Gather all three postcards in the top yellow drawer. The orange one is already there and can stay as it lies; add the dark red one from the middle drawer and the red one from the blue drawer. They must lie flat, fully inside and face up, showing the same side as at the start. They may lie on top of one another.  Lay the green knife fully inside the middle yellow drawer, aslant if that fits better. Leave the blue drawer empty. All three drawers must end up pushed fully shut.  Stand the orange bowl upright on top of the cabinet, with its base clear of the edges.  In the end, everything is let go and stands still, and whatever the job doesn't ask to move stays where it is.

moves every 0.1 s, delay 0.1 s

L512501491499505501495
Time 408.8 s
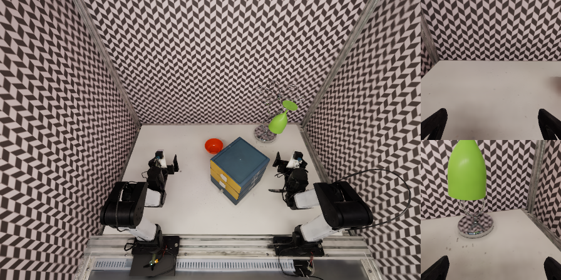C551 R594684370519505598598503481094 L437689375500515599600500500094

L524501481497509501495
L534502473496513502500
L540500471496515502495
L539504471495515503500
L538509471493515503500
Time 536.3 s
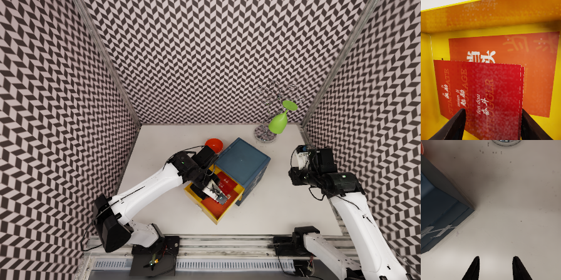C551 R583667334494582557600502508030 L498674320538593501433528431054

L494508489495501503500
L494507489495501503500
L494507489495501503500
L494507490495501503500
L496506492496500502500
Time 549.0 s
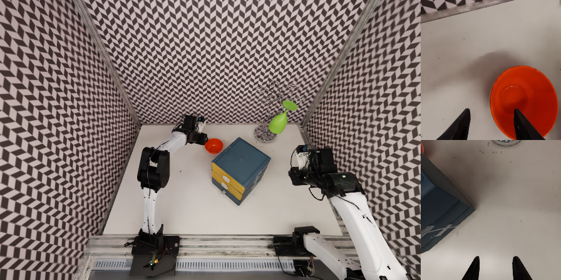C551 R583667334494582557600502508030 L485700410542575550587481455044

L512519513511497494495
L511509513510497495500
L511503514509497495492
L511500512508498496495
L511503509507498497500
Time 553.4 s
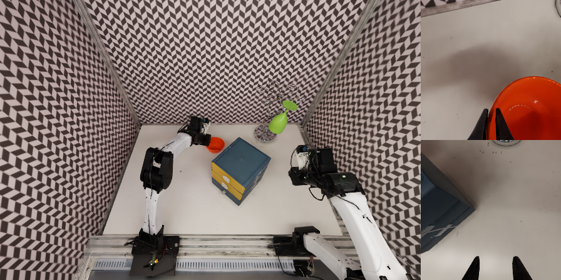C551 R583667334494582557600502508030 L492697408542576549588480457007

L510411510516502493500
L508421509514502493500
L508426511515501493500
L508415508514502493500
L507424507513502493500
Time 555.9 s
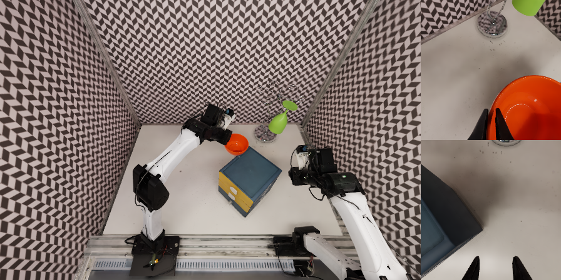C551 R583667334494582557600502508030 L518656377556571543572484433007

L521478468503511491500
L518482473502510492500
L516485477502509492500
L515487478502509492500
L516488478501509493500
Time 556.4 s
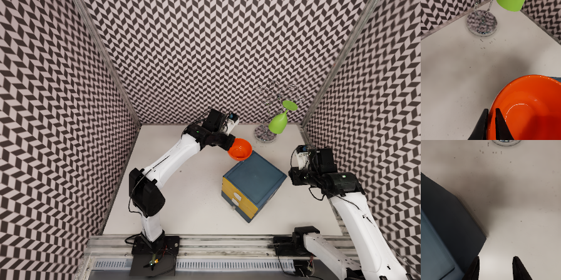C551 R583667334494582557600502508030 L521655370559569541569484429007

L515492479500509494500
L514495481500508494500
L513497482500508494500
L512500483499508495500
L513500483498508496527
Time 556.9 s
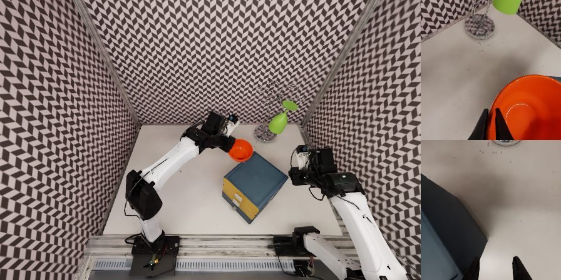C551 R583667334494582557600502508030 L522655369561567542567484428007

L513500483498508496527
L513494487499507495517
L511483496502505492500
L511478498504504491500
L511478499504504491500
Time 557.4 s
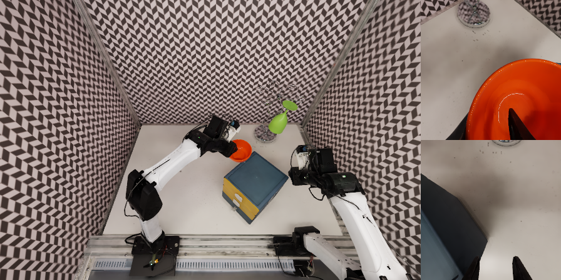C551 R583667334494582557600502508030 L522661365560572536566482427033

L510479499504504492500
L508480500504503493500
L506483500504502494500
L504485499503501496500
L501488499502501497500
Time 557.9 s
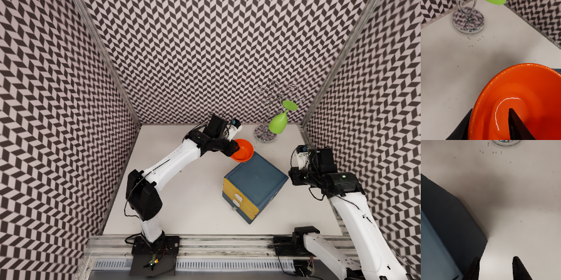C551 R583667334494582557600502508030 L525658365565567535562480424033

L499491499
L499493500
L498495502
L498497503
L497498503
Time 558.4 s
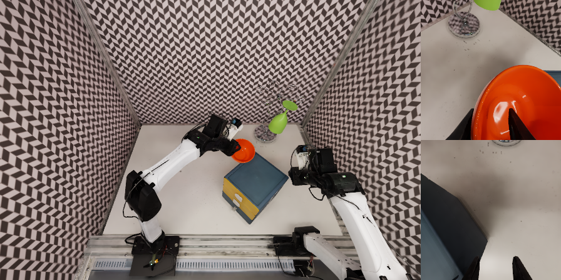C551 R583667334494582557600502508030 L526656364567566534560479423033

L497499503
L497500503
L497500503
L497500503
L497500503
L498501502
L498501501
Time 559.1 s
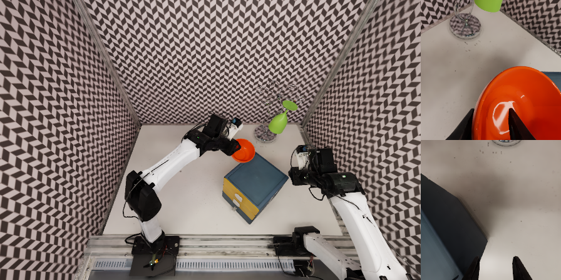C551 R583667334494582557600502508030 L526656364567566535561479423033

L498501501
hold
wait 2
L499501501500500500494
L498501502500500500494
L497502503500500500487
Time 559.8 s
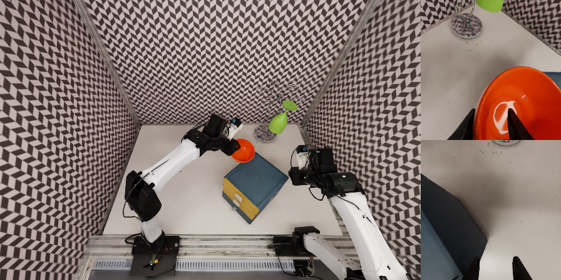C551 R583667334494582557600502508030 L525656365566566536561480424028

L497502504500500500488
L496503505500500500487
L497503505499501500490
L498503503499501500491
L499503502499501499493
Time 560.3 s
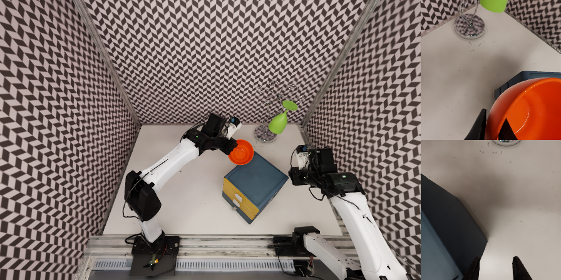C551 R583667334494582557600502508030 L524656366565566537562481424011

L501502501499501499495
L501501502499501499495
L501502502499501499504
L500496504
L499490505
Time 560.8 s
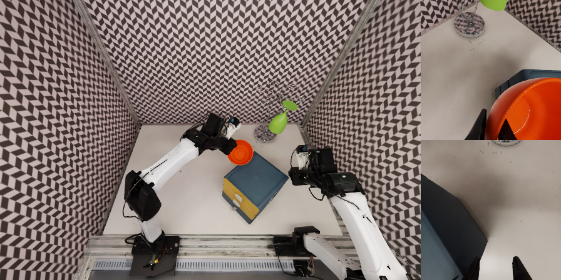C551 R583667334494582557600502508030 L523656366565567536562481424011

L499484506
L499485505
L500488503
L501491501496501503500
L502490499495501503500
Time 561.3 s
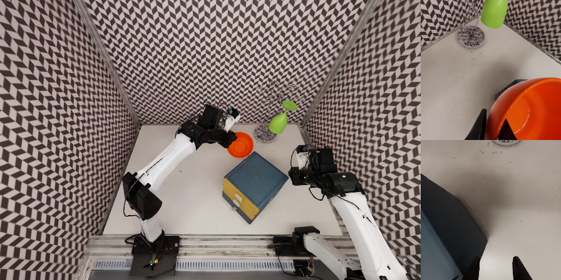C551 R583667334494582557600502508030 L522643368568563539561481423011

L502489498495500503500
L502498498495500503500
L502509498495500503500
L503519498494500504500
L504520500494500504500
